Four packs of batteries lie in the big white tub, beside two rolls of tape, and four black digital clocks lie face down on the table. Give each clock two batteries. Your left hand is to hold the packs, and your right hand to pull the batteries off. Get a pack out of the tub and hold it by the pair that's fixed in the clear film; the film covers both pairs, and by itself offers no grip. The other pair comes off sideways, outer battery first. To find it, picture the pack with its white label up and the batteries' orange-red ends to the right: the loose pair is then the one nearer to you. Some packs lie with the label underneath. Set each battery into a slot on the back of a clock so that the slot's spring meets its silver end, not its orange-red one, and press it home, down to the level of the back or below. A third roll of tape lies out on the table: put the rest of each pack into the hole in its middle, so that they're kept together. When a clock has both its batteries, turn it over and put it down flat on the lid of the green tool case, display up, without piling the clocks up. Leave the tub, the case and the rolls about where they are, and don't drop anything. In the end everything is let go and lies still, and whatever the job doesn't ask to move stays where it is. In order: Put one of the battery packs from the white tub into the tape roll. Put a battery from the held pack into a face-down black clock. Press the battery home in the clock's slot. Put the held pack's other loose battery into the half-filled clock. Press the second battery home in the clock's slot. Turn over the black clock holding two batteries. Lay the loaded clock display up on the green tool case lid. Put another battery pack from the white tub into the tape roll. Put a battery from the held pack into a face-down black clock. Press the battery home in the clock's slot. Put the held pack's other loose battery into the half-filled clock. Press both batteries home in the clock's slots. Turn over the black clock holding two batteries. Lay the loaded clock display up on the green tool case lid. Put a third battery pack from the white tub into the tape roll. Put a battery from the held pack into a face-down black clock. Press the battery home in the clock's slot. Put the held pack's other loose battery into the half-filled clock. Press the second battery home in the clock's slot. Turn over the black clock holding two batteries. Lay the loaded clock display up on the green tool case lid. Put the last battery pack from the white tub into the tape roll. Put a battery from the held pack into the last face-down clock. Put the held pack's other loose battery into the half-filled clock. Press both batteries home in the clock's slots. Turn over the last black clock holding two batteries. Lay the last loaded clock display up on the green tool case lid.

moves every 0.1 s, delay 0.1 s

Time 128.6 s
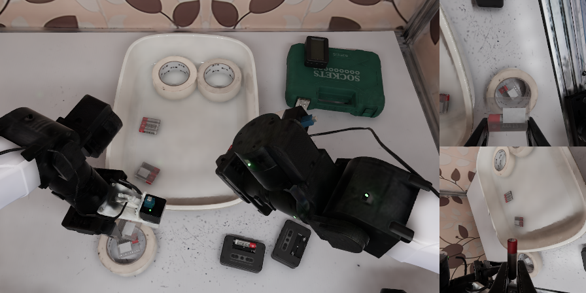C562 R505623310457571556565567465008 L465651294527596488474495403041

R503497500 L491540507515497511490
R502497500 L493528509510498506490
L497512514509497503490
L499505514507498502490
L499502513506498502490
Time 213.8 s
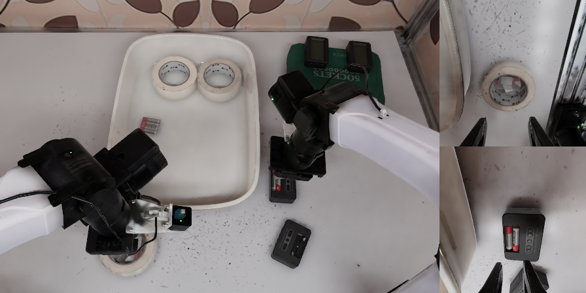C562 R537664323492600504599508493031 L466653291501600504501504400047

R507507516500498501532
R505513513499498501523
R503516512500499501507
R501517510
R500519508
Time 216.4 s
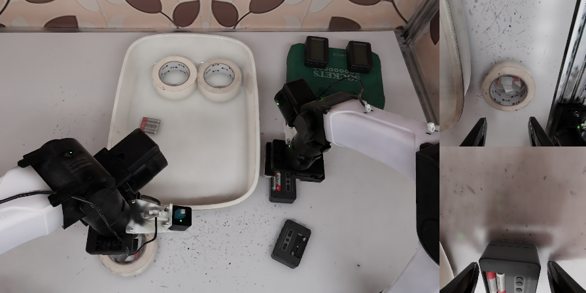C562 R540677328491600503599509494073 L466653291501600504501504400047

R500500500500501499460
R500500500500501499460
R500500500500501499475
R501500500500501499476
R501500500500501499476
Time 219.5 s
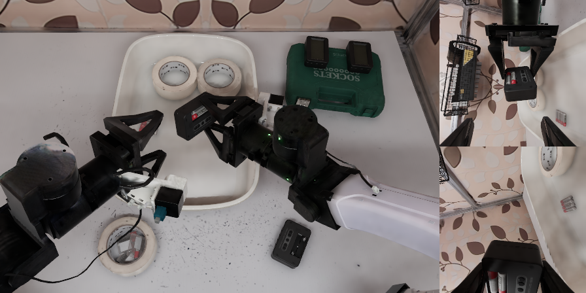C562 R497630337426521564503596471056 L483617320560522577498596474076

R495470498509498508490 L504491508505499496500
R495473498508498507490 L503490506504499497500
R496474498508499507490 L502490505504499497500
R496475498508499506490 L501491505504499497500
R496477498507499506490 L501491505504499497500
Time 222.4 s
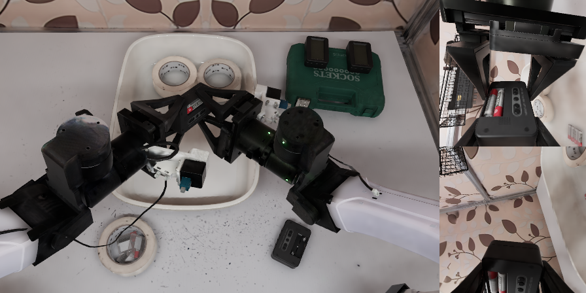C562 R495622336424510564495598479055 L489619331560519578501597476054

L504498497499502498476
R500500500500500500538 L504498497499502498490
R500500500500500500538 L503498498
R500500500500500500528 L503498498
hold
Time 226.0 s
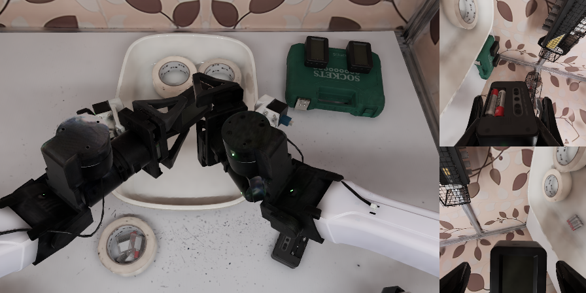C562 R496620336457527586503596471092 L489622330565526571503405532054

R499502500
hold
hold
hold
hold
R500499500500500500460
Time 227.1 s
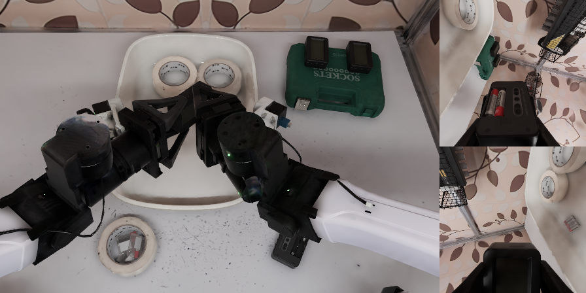C562 R495622337459529586504595470054 L489622330565526572503405532054

L500500500500500500517
L500500500500500500517
L500500500500500500515
hold
L500503499
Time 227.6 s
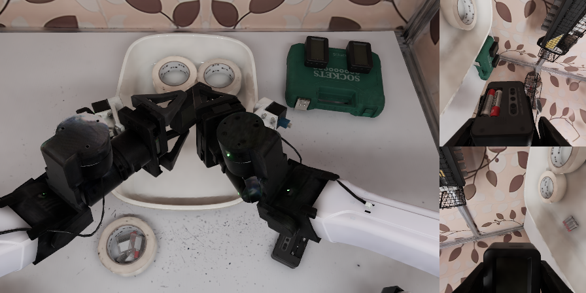C562 R496622337459530586504595469054 L489622331565525572503405531070

L499503499
L495505494498500501500
L490507489497500502500
R504500495500499498490 L477513480497500509500
R509501491500498496490 L464521473497499516500
R528511500500498483490 L462541493495501534500
R547520510499499471490 L464562516493502550500
R564531524496496455490 L472570531488509560496
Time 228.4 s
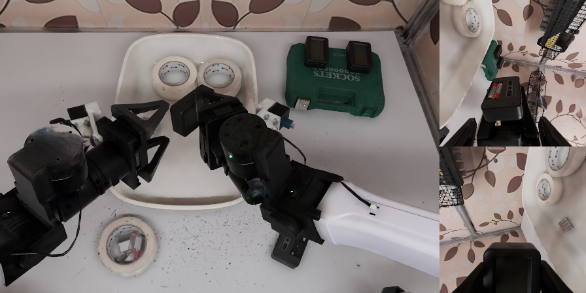C562 R498623337461532586511595469054 L480621326560533573517406528070

R572540532493493444490 L478567530485515563500
R570541533487484437490 L479556522483522559495
R564536533482477436490 L480544517483526554500
R561537533476470438490 L478545513480529550500
R561541530470466442490 L476547509476530547500
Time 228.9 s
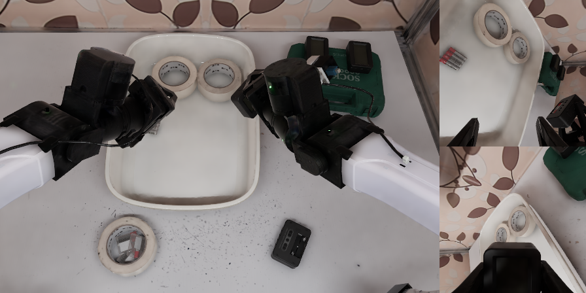C562 R526632355487557581567566465054 L475637344534575556576443531065

R561542528467465451490 L475547505474531542500
R561540527465465458490 L475544502473531538500
R557536526468469469490 L474543499472530533494
R554532526472474478490 L474542497471529530494
R545529523479482487490 L474544500473526525500
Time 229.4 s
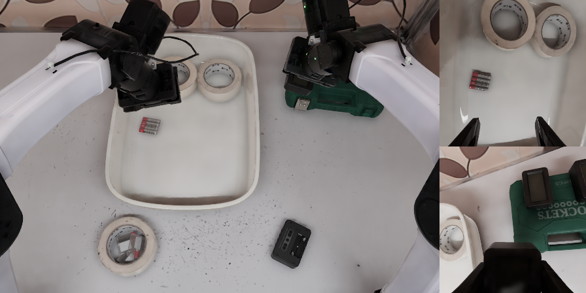C562 R550643378504581558597510479054 L473649357511595529599487506061

R539525523485488492490 L476545502475524521500
R524524513490493497490 L476545500481517515500
R513523506494496499490 L478543498485511511500
R503520495495497501490 L478536490487505508500
R500516493495497501490 L482529490489501506500
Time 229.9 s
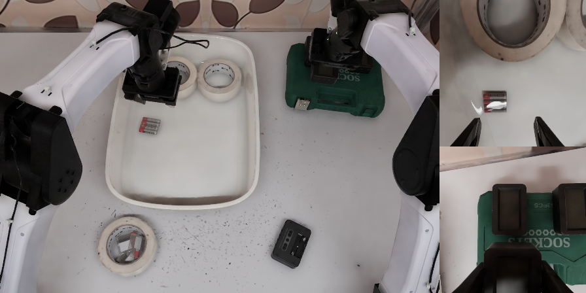C562 R563650389509587549599498487054 L469664365499599511599503483060

R500515493495498501490 L485522489491499505500
R500513493495498501490 L486518488492498504500
R501513493495499501490 L487515488492498504500
R501513493496499501490 L488515487492498504500
R500513493496499502490 L488514487492498504500
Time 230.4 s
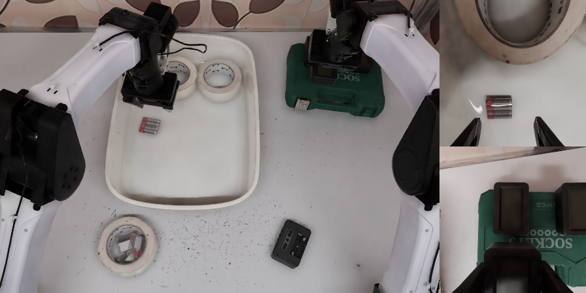C562 R563651389508587549599498488054 L467667366497600508598504482060

R501513493496499501490 L488514487492498504500
R500510494496499501490 L488514487492498504500
R500506496 L488514487492498504500
R500505497 L489513488493498504500
R500504497 L492510490494499503500
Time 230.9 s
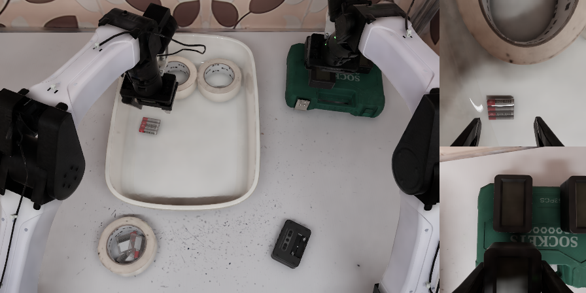C562 R562653388507588547599498489054 L467668365497600507598505483060

R501502498 L496505493496499502500
R501502498 L499500496
R501501499 L500498499
L501497501
L501497501
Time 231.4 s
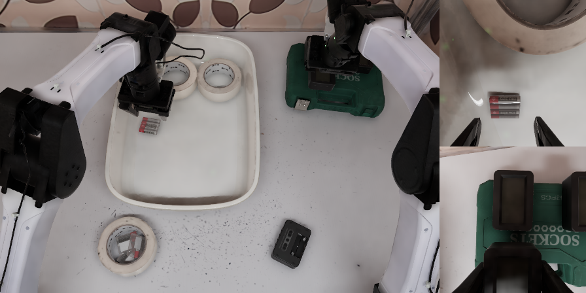C562 R562654387507589546599498489054 L464671362494600501598507483060

L501497501
L501498502
L501498502
L501498502
L501498502
L501498502
L501498502
L501498502
L501498502
L501498502
L501498502
L501498501
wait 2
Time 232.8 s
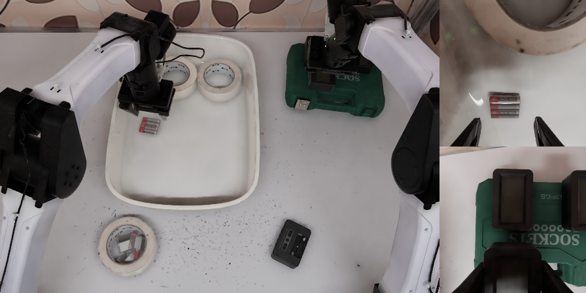C562 R562654387507589545599498489054 L464671362494600501598506484060

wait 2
R497499501
R494500501
R493500501
R493501501502501501490
R491502501
R489503502
R490506500
R492509499
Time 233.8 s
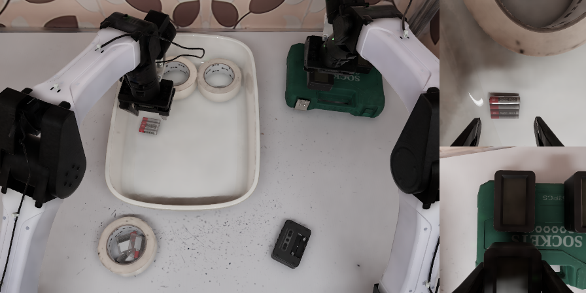C562 R562655387507589546599498489054 L465671363494600502598506484060

R494511498
R495512497
R495512498
R495512498
R495511499
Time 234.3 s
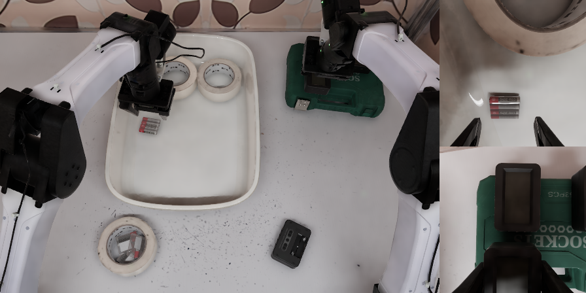C562 R561658387506589546599499489054 L465671363494600502598506484060

R495511499
R495511499
R495512498
R495513498
R495513498
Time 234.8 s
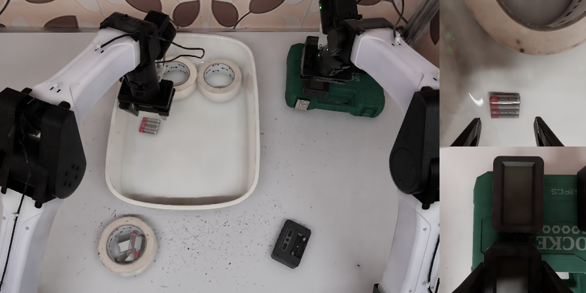C562 R561661387506588546599499489054 L464671362494600502598506484060

R495512497
R495512496499500499490
R495510496
R500500500500500500490
hold
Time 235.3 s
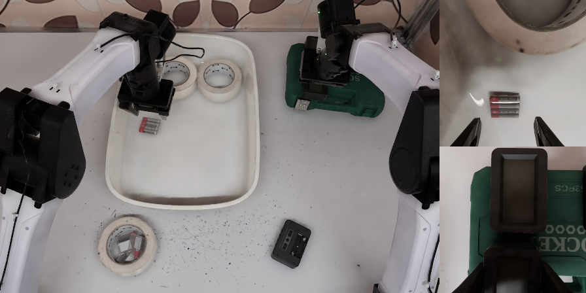C562 R561663387506588546599499489054 L465671363494600502598506484060

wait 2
R498500500500500500514 L500503502
R499500500500500500512 L501505504501500499500
R499499499499500500510 L501510505
R500498498 L501515506
R500493496498500500500 L500519504
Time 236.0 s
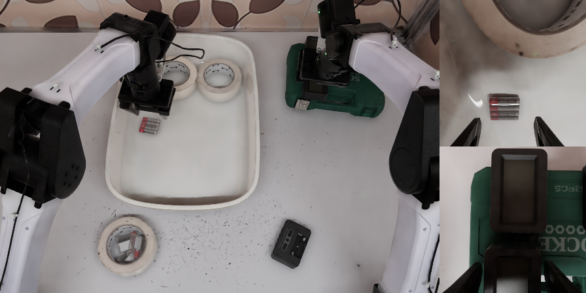C562 R561663387506588547599499489066 L465672363494600503598506484060

R500490494497500500500 L500522503
R500482493 L499523500
R500477493 L499520501
R500480493 L499516501
R500479493 L499512502
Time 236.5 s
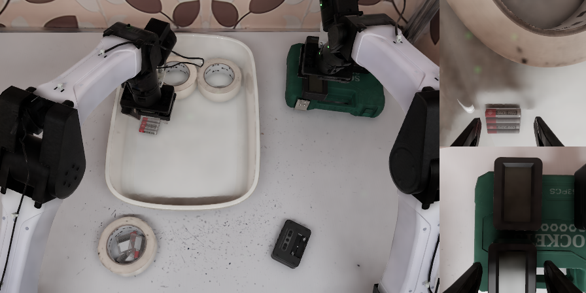C562 R561659386506589545599498489066 L465676363494600503598506484060

R500479494 L499510501
R499478495 L499508501
R499478495 L498508500498500500500
R499479495502500500500 L498508500
R499481495 L499507500
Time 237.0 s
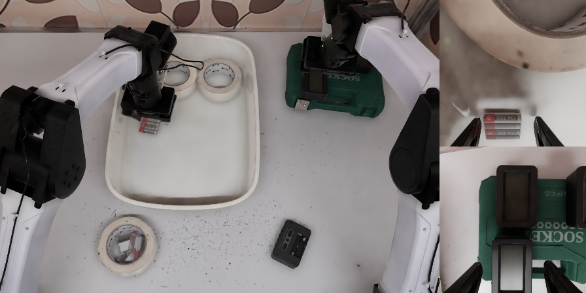C562 R561654386507590544599498489066 L465678363495600503598506484060

R498479497503500500500 L499507500
R498477498504500500500 L499507500
R498477499504500500500 L499507500
R498478498504500500500 L500507499
R498478498504500500500 L500507499
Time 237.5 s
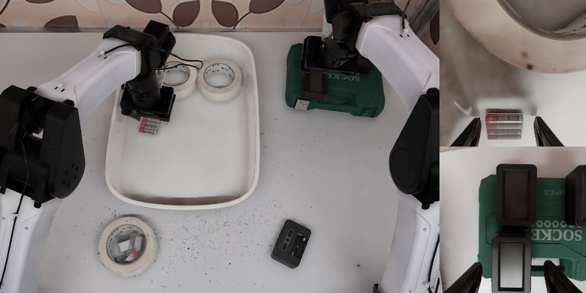C562 R561654386507590543599498489066 L464678363495600504599506484060

R498479498504500500500 L500507498
R498480498504500500500 L500506498
R498479498504500500500 L500503499
R498481498503500500500
R499487498
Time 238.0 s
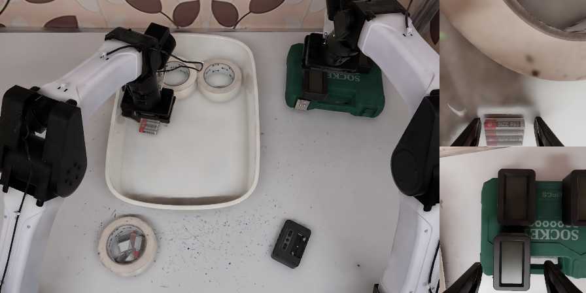C562 R561651385506589545599498489066 L464679363494600502599506484060

R500496499
R501502500
R501504500
R501503501
R501503501
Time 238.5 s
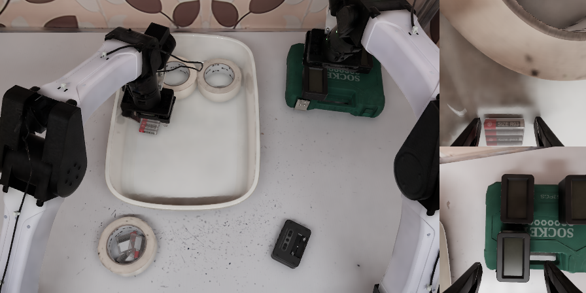C562 R560648385506588546599499489066 L464679363494600502598506484060

R501503501
R500503501
R500503501
R500504501
R500504500
R500505500
R500505500
R500504500
R500504500
R500504500
R500504500
R500504500
R500503500
hold
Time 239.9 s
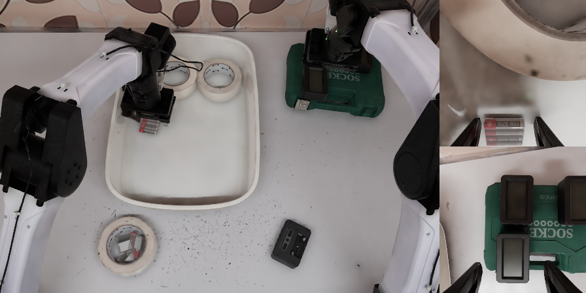C562 R560648385507588546599498489066 L464679363494600502598506484060

hold
hold
hold
L500500500500500500465
L500500500500500500465
L500500500500500500482
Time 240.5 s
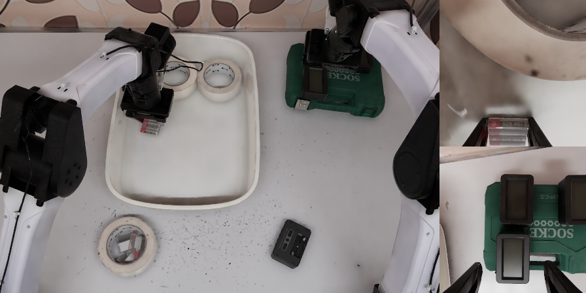C562 R560648385507589546599498489066 L464679363494600502598506484042

L500500500500500500484
L500500500500500500484
L500500500500500500484
R498497499501496500500 L500498498
R497494498502493500500 L500497497499500501490
R490493486503484498495 L504490497500501500490
R483491474504476497495 L509483498502502500490
R475485455505462495490 L515470497504501497490
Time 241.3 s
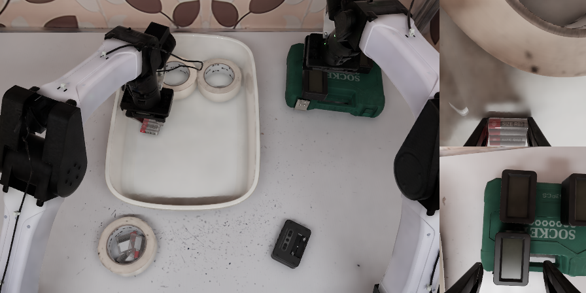C562 R560650385506589546600497492064 L464679363494600501598506484041

R468473448509452495492 L519457494506500495490
R463467442513441494487 L528440479500485487490
R459468440514433493491 L534422468495470479490
R455470442517428491488 L536419453484455475490
R452471443518426491492 L536425442474446475490
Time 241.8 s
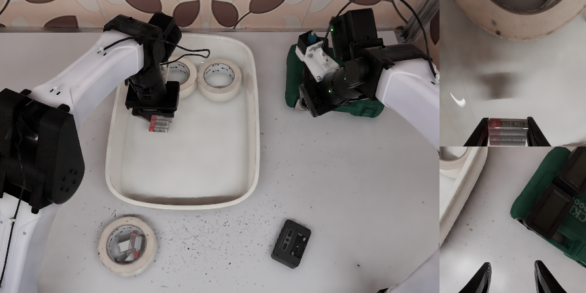C562 R552649360489588545589488545046 L470670359501600500600499492041

R450471445521425492488 L538442441466443475490
R450469446523426493492 L540456443463442475490
R450469446526426494490 L536466434458445478490
R450469445528427495494 L533467427455448480490
R450470443529429496500 L530465430461461485490
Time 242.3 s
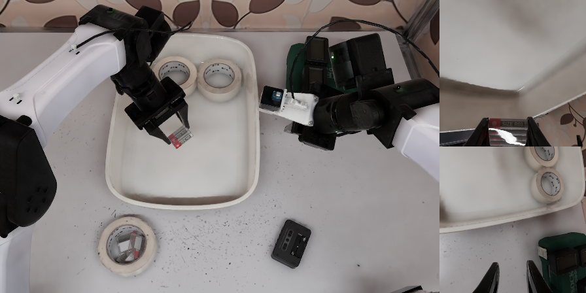C562 R533638336456580541513461591027 L483653335540588476574484565041

R449470441530430497500 L528464436468472489490
R447473442529435500500 L525468456480484492490
R445476445527440502500 L519475469488492494490
R447487456521451504500 L512481484495496496490
R450495468516461505500 L506486490497497497490
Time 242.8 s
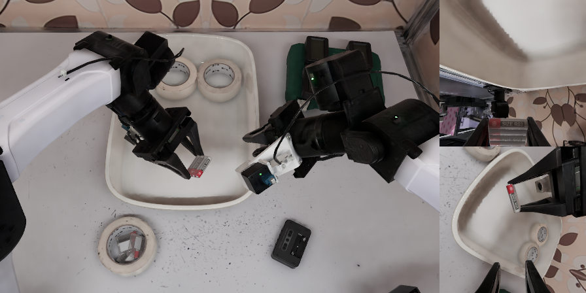C562 R514629317433571522448434555025 L492645316556574463553502585041

R462504484509475505500 L503488492498498497490
R472512494503485503500 L502488492499499497490
R484509497500492503500 L502488492500499497490
R490505495499494503500 L502488492
R494499494499495503500 L502489493
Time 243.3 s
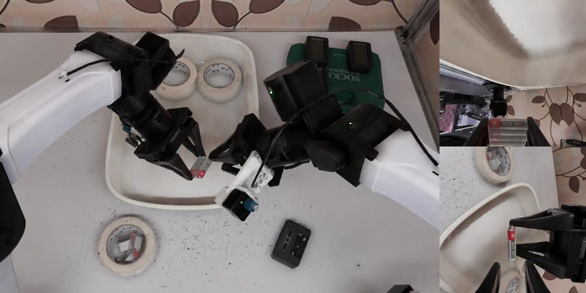C562 R503633313429569510437430535025 L492644315557573463551503586041

R496498492499496503500 L502493495
R497498492499496503500 L501498497
R497497492499496503500
R497497492499496503500
R497498491499496503500
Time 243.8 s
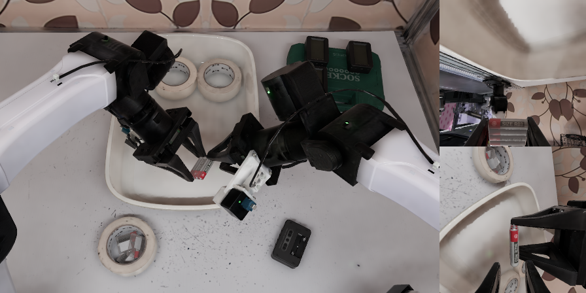C562 R502634313428569510437430534025 L493642313559572464551502586041

R498498492499497502500
R499499494499498502500
R500498496
R501497497
R501497499
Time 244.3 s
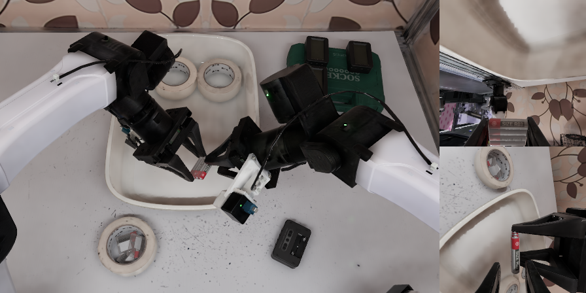C562 R501634311427568506438429534025 L493642313559572464551502586041

R501496500
R501498500
hold
hold
hold
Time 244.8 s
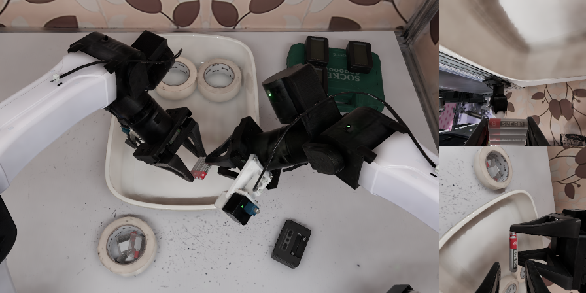C562 R501633311426567507438429533025 L493642313559572464551502586041

hold
R499501502
R498501504
R496503505
R495505506
R494507507
R494509506
R495511504
R496509503
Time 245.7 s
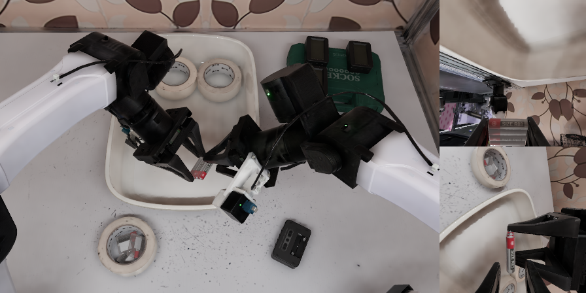C562 R501633312425566507439428532025 L493642313559572464551502586041

R497509503
R498509503
R498509502
R498509502498500498500
R498509502498500498500
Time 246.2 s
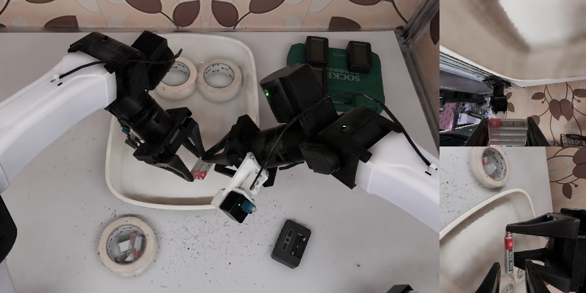C562 R500633312425566508439427531025 L493642313559572464551502586041

R499507502
R499503501
hold
hold
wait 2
R500499502500501500475
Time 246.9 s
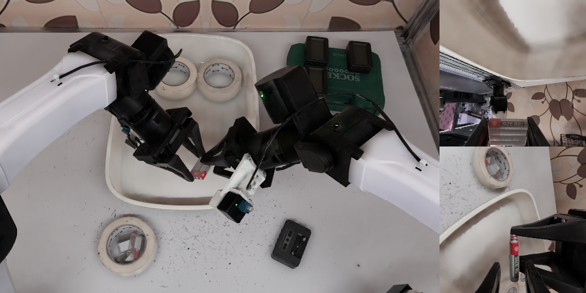C562 R499636312426567506438429533025 L493642313559572464551502586041

R500499501500501500475
R501500501500501500492
R501500501500501499493
R501500501500501499493
R501500501500501500493
R505499500499501499493 L498501503
R509497499498502498493 L496503505
R516492493497503498493 L493507507501500499490
R522486487496503497493 L490511508
